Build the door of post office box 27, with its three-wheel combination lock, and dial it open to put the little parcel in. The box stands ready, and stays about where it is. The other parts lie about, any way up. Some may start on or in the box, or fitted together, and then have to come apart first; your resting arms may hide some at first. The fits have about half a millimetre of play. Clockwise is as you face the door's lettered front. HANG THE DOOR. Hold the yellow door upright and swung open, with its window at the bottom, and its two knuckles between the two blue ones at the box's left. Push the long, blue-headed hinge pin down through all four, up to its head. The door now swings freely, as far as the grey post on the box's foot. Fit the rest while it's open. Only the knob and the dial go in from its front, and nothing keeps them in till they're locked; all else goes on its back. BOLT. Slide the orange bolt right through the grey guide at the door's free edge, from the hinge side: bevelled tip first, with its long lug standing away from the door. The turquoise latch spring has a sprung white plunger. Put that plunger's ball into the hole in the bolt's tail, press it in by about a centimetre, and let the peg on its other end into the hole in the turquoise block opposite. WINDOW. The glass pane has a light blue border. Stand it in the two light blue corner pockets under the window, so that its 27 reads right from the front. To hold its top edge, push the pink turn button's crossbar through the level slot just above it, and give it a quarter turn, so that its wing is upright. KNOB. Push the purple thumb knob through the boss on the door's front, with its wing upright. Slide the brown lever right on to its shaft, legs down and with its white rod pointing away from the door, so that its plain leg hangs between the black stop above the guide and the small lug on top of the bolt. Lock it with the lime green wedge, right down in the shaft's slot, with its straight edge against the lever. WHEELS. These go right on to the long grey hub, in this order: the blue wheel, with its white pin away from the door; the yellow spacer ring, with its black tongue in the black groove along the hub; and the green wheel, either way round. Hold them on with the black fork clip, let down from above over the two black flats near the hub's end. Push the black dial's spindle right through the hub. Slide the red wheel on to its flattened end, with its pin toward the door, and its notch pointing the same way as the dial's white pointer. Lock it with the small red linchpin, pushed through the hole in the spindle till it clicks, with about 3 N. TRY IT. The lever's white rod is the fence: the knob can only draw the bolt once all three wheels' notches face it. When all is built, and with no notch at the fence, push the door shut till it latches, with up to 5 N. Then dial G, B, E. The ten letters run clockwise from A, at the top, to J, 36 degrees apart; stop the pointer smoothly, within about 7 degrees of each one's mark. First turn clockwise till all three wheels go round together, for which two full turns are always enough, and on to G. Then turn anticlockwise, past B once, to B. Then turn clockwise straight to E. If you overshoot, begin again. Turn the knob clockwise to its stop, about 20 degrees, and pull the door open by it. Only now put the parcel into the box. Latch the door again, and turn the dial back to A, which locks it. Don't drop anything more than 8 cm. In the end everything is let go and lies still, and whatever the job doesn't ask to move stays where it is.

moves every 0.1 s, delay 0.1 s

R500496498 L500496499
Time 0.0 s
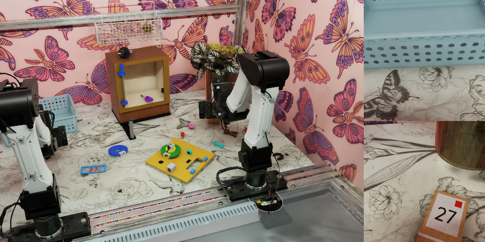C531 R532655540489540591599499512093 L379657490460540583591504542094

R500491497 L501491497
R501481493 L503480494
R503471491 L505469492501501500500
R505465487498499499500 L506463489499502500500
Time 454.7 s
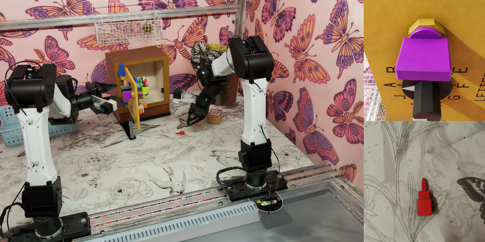C531 R507664524452587507517502599032 L443625516581500558500600501042

R500501500500500500495
hold
hold
hold
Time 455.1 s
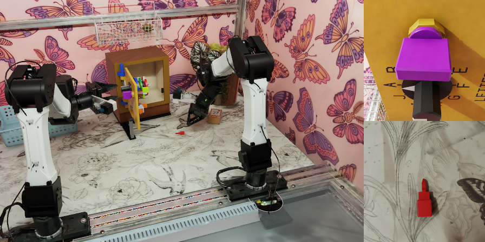C531 R507665524452587507517501599026 L443625516581500558500600501042

hold
R498503500
R497506500
R493513501500498500500
R490520500
R492520500
R493524499498499499500
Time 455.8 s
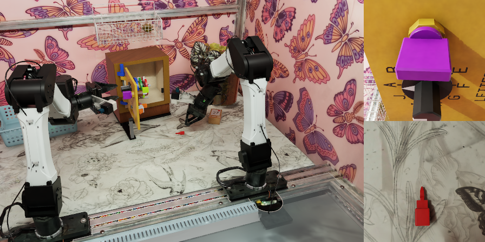C531 R505666525451587508515499599026 L443625516581500558500600501042

R494523500
R493522500499499499500
R494521500
R495519500
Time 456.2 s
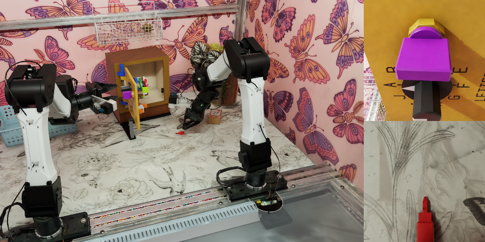C531 R502670525451587507513499599026 L443625516581500558500600501042

R496518501
R496519500
R497517499
R498517498
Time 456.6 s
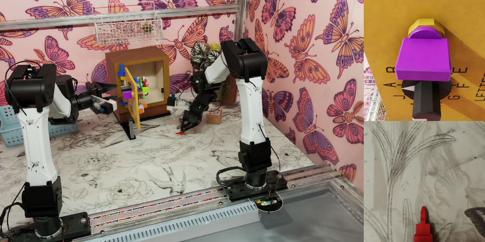C531 R501672525451587508513498599026 L443625516581500558500600501042

R499516498
R500514498
R500513497497500499500
R501512497497500499500
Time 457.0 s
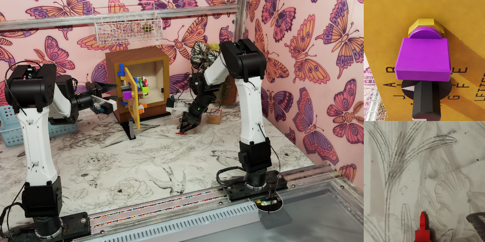C531 R500674526450586508513498599026 L443625516581500558500600501042

R501512497497500499500
R501512497497500499500
R501510497
R501506498498500500473
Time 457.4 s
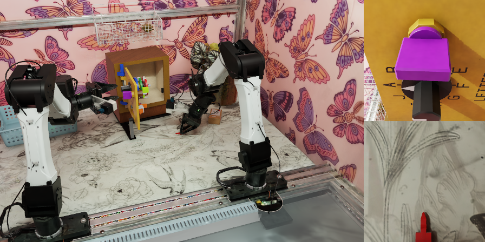C531 R500676525451587506513500599026 L443625516581500558500600501042

R500501500499500500473
R500500500500500500488
R500500500500500500488
R500500500500500500488
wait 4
R500496500
R500492500
R499484499498502500490
R498475499497503501490
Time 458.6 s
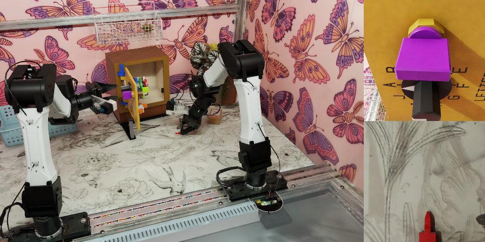C531 R500677525451587506513501599013 L443625516581500558500600501042

R496467498493507500490
R494460499491510501490
R493459496488513501490
R494462493485516500490
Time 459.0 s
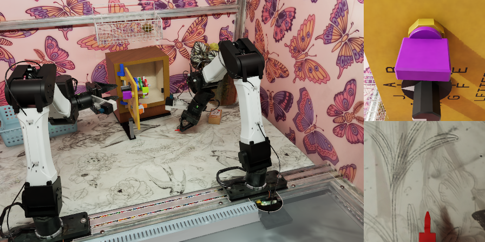C531 R499670525453588502522509597013 L443625516581500558500600501042

R494466489482518500490
R493467488480519500490
R493467489479520500490
R493468489478520500490
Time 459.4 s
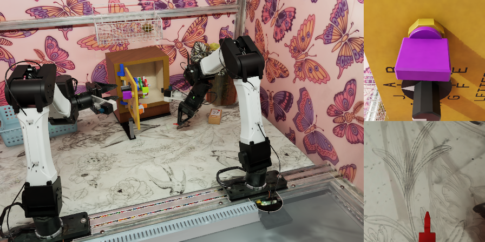C531 R497663524454588496539524589013 L443625516581500558500600501042

R493471488478520499490
R493476487476520499490
R493478486475519498490
R493478487475519499490
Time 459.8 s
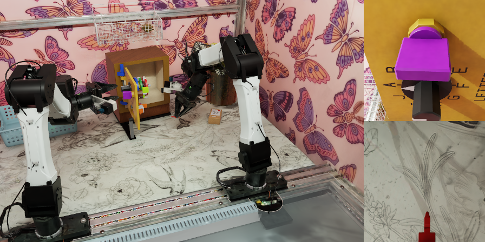C531 R495656524453588490553537576013 L443625516581500558500600501042

R493476488476519499490
R493475487476520499490
R492475488476520499490
R492475489476520499490
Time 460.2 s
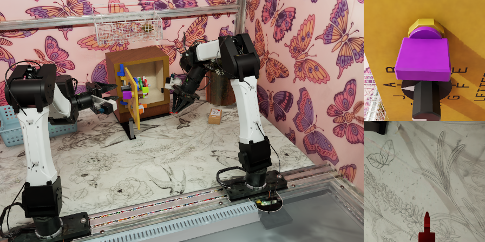C531 R493651523451585482566550556013 L443625516581500558500600501042

R491475490476519499490
R491475490476519499490
R491475490476519499490
R492475490476519498490
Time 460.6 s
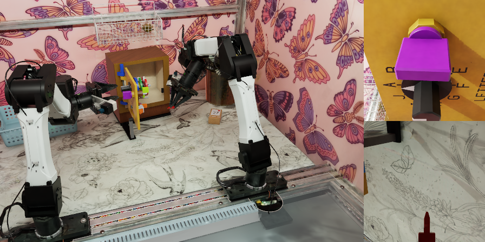C531 R490645523447581475575558531013 L443625516581500558500600501042

R492474491476519498490
R491474492476520499490
R492474493476520499490
R493474494475520499490
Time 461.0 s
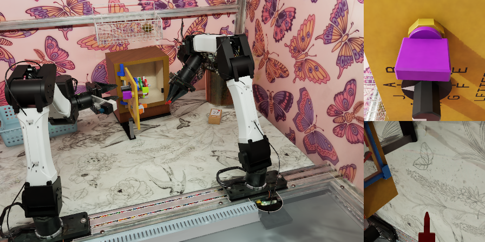C531 R487639522443576470579561504013 L443625516581500558500600501042

R492473496476520499490
R492473496476520499490
R492473496476520499490
R491473497476520499490
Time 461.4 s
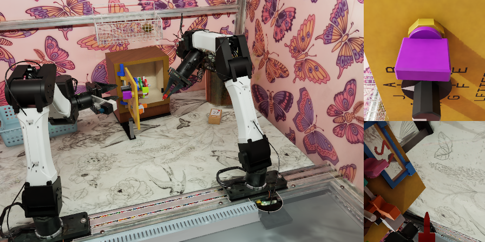C531 R484633523438571467578558477013 L443625516581500558500600501042

R491474498475520499490
R491474498475520499490
R492474499475520499490
R492473500476520499490
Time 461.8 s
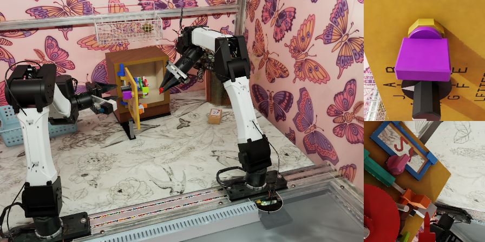C531 R481626524431564465571548448013 L443625516581500558500600501042

R491473501476520499490
R491473502476520499490
R491474503476520499490
R490474504476520499490
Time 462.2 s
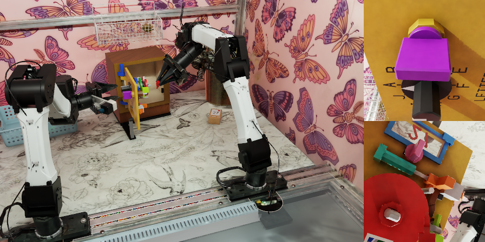C531 R478621525426558467561536429013 L443625516581500558500600501042

R489474505477520500490
R488474507478519500490
R489474506481517500490
R489473505483516501490
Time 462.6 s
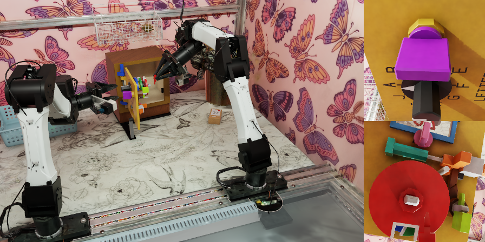C531 R476616527421553469546518413013 L443625516581500558500600501042

R491479504486512501490
R493482501490509501490
R495483499494505502490
R497485498498503502490
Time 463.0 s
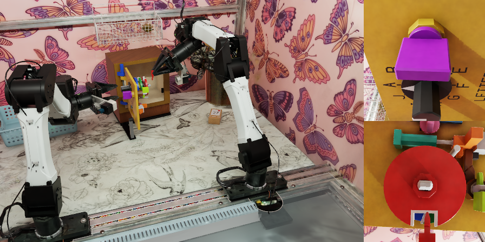C531 R474613529418550472534504406013 L443625516581500558500600501042

R498485498500501503490
R499486497501500503490
R497488496502500503490
R495491496502500503490
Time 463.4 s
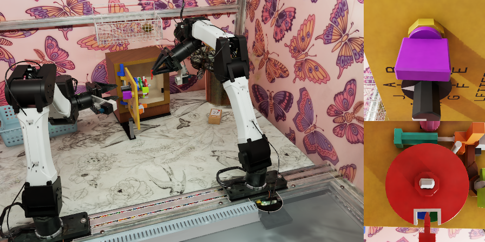C531 R473613530418550473532501405013 L443625516581500558500600501042

R493494495502499503490
R494496494502499502490
R495494494503500502490
R496493494503500502490
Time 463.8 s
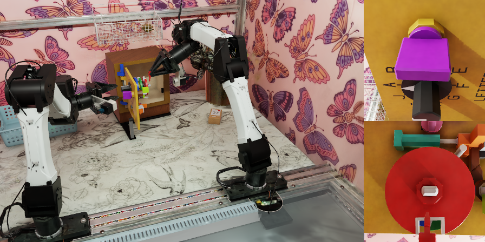C531 R471615530418549472533501405013 L443625516581500558500600501042

R497492494503500502490
R497491495504500502490
R498491495504500502490
R500490496504500502490
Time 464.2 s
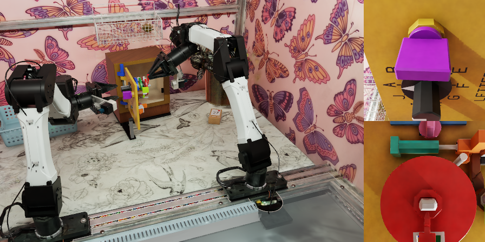C531 R470617529418549472532500405013 L443625516581500558500600501042

R501488496504500502490
R502487496504500502490
R502487496503500502490
R502487496503500502490
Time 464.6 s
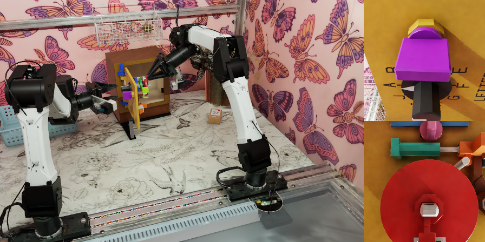C531 R469617529417549472532501405013 L443625516581500558500600501042

R502488496503500501490
R501492497
R500498499
R500503500
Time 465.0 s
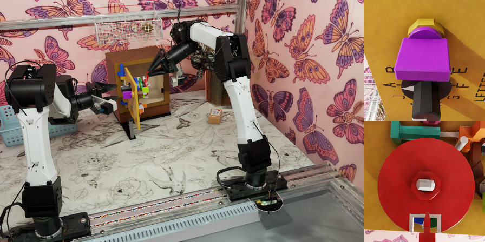C531 R470613528416548474532504405013 L443625516581500558500600501042

R500503500
R500503501
R500503501
R500503501
R500503501
R500503501
R500503501
R500503501
R500503501
R500503501
R500502501
R500502501
R500502501
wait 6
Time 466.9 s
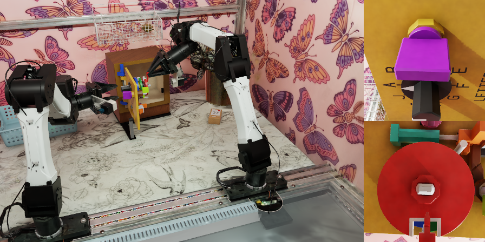C531 R470614528417549474532504405013 L443625516581500558500600501042

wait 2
R499501501
R499504501
R499507501500499500490
R499509501
R499509501
R499506501
R499505500
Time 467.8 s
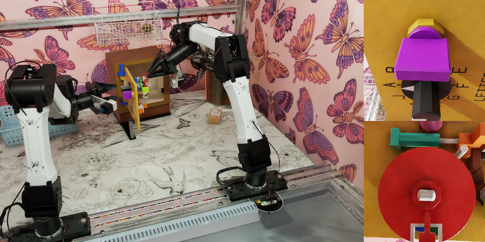C531 R469615528417549473533503406013 L443625516581500558500600501042

R500504500
R500504500
R500504500
R500505500
R499505500
R499505501
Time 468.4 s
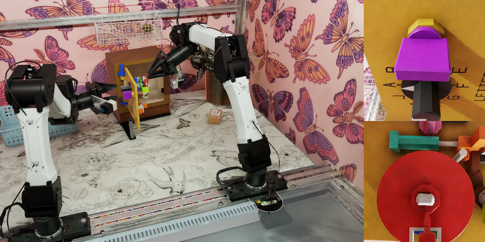C531 R469616528417549473533503406013 L443625516581500558500600501042

R499504501500499500490
R499503501
R500504500
R500501500
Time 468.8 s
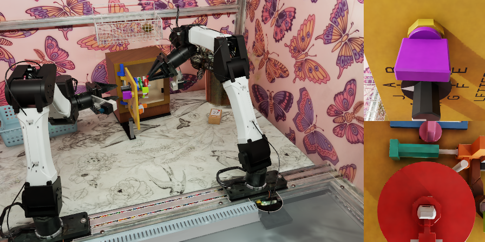C531 R469618528418549472534503406013 L443625516581500558500600501042

R500500500
hold
hold
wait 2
R500501499
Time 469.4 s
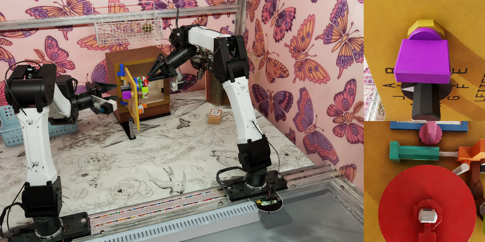C531 R469619528418549472534503406013 L443625516581500558500600501042

R499502500500499500490
R499505500500499499490
R499506501
R498507501
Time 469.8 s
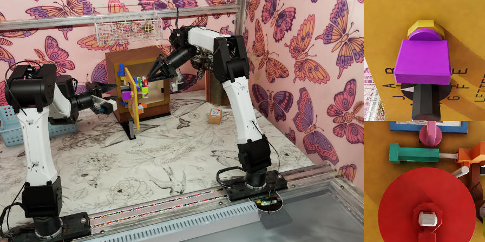C531 R469619528418549472534503406013 L443625516581500558500600501042

R498508501499499499490
R498510501
R498509501
R498508501
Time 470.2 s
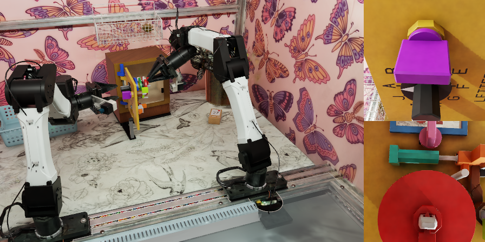C531 R469620528418549471535503406013 L443625516581500558500600501042

R498507501
R498506501
R498507501
R498507501
R498505501
R498505501
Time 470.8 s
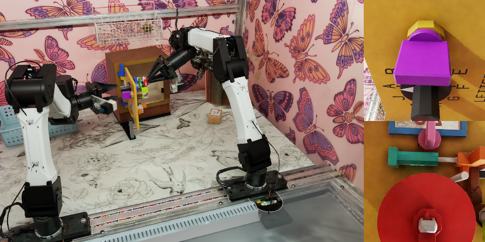C531 R469620528418548470535502406013 L443625516581500558500600501042

R499505501
R499505502
R500507502
R501508503
R502510503
R502511503
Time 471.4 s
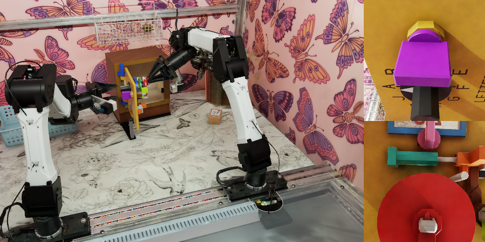C531 R469620528418548470535502407013 L443625516581500558500600501042

R502511503
R502511502
R502511503500501497490
R502511503500501497490
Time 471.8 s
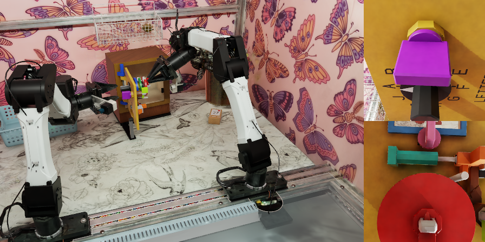C531 R469620528417547470536503407013 L443625516581500558500600501042

R502511503500501496490
R502511503500501496490
R502511503500501496490
R502511502500501496490
R502511503500501496490
R502511503500501496490
R502514503500501495490
R503516503500501494490
R504519503499501493490
R505522503499501492490
R505524504499501491490
R506527504498502490490
R507530504498502489490
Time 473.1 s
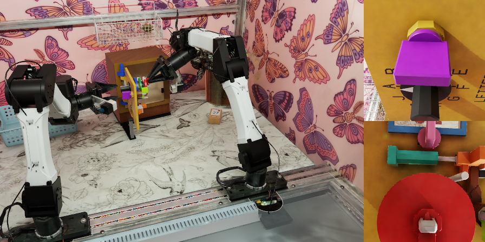C531 R469620528417547470536503407013 L443625516581500558500600501042

R508533504497502488490
R508533504497502488490
R509535504497503486490
R510538504497503485490
R510541504496503484490
R511544504496503483490
R512546504496503482490
R512546505496503482490
R512546504496503482490
R512546504496503482490
R512546505496503482490
R512546504496503482490
R512546504496503482490
R512546504496503482490
R512546504496503482490
R512546505496503482490
R512546504496503482490
R511543504496503483490
R511541504496503484490
R509536503496502486490
R508530503497502488490
R505522502498502491490
R503514501498501494490
R502509501499501496490
R501504501499500498490
R500502500499500499490
R499500499500500499490
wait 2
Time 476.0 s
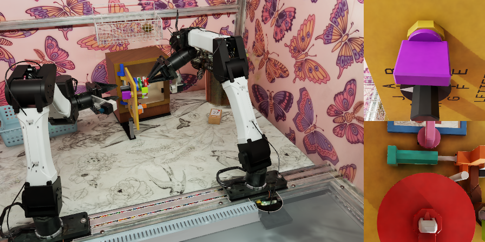C531 R469620528417547469536503407013 L443625516581500558500600501042

R499501499500500499514
R499501499500500499510
R499501499500500499508
R500498499
R501495500
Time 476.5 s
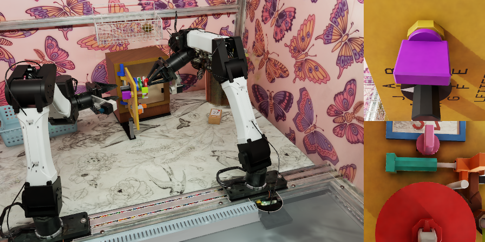C531 R469622528418548469536502407023 L443625516581500558500600501042

R501495500
R501495500
R501495500
R501495499
R501495499
R500495499
R500495499
R500495499
R500495499
R500495499
R500495499
R500496499
R500496499
R500496499
R500497499
R500498500
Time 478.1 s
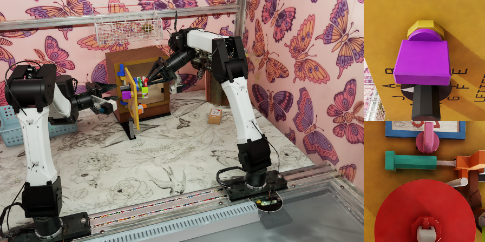C531 R468621528418548469536502407023 L443625516581500558500600501042

hold
hold
hold
R500501500500500500511 L500499500498501499495
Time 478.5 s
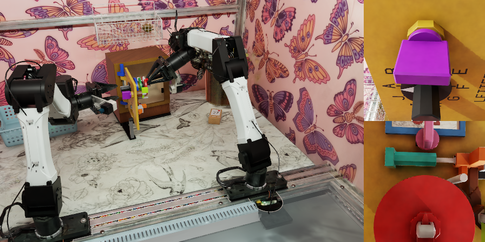C531 R469621528418547469536502407023 L443625516581500558500600501042

R500501500500500500511 L500499499496501498495
R500501500500500500506 L500499498491502496495
L500498496486503493495
R502500501 L499496494481504491495
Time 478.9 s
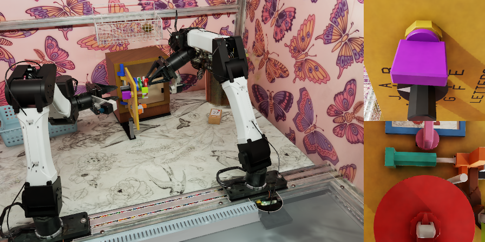C531 R469621528418547469536502407033 L443626516581501558501600496036

R504499503 L498493493479504489495
R509496504 L497488492478504488500
R513493506 L498484491477504487500
R520495508502500498500 L498483490477505486500
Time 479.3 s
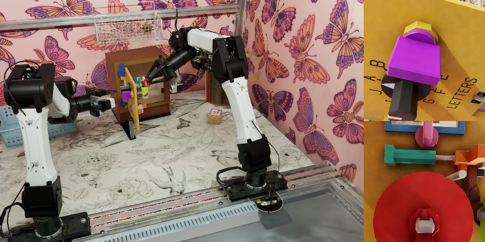C531 R470618528417547470536504407033 L442629515583507555512595471030

R524501509503499495500 L499484490476505486500
R525513506506497491528 L498486490476505486500
R526521506509496487528 L499486490476505486500
R526533505512495482515 L498485489476506486500
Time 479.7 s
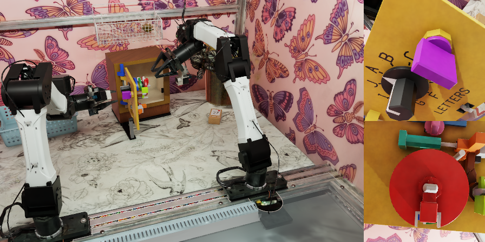C531 R475614530418550473536510407052 L442629513585509551521584450030

R527537506515494479500 L498483489476506486500
R528538507518494478500 L498483488476506486500
R530538506519494477500 L499483488476506486500
R530535505521494477500 L500483487476506486500
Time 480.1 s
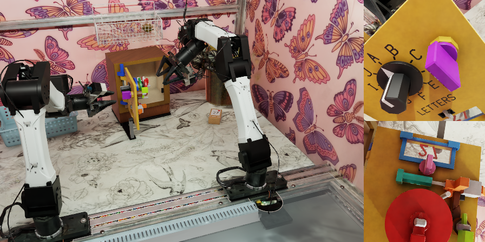C531 R481622531428565476543515411060 L441629511588510546529565430030

R529529507524493478500 L499483488477506486500
R528526510525492479500 L499482488477505486500
R528527512525492479500 L498482488477505486500
R527529513525492479500 L498482488477506486500
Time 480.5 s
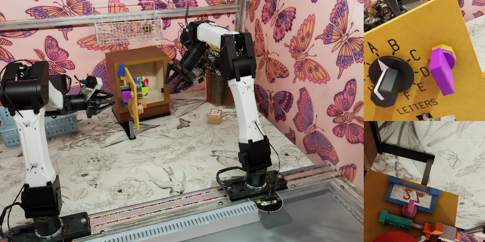C531 R490629531443581487551522417060 L441629508591510541534541415030

R527530513525493478500 L498481488477506486500
R527527515526493478500 L503481490479506487500
R527525517527493479500 L507483491481506488500
R527523518527493479500 L512484495485506491500
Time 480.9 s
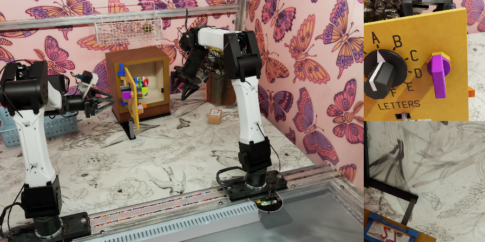C531 R497638530460592501562527427060 L441629506593507536535510407030

R527523519527493479500 L515485498490505493500
R527521520527493479500 L517487500495504495500
R526521521527493478500 L517488501499503497500
R527519522527494478500 L510491502
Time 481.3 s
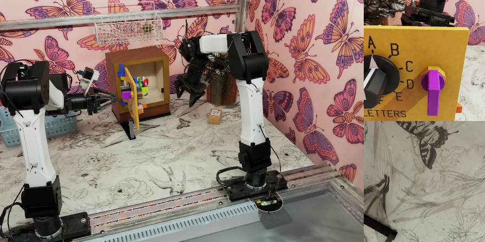C531 R504645531474595515571530436060 L444627505594506533533499406030

R527518522527494478500 L505494502
R527517522528494479500 L503496502
R527515523528494479500 L502497502
R526513524529494479500 L502497502
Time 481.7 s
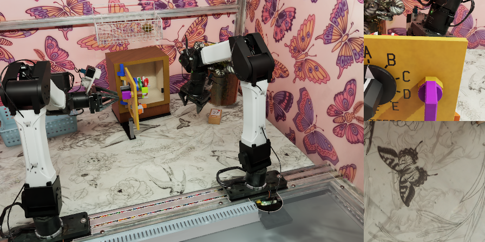C531 R512654531491593535581527449060 L445625505594505533533498406030

R525511525529495479500 L502497501
R525510524529495479500 L503497501
R525508524530495479500 L502497501
R524506524530495479500 L501497501
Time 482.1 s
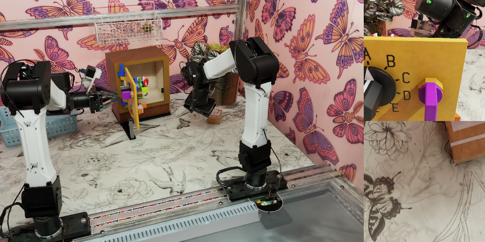C531 R518661533502586550588522459060 L446625505594504532533499405030

R523504524530496480500 L500498501
R522501524529496481500 L500498501
R521498522528497483500
R515495520523499486500
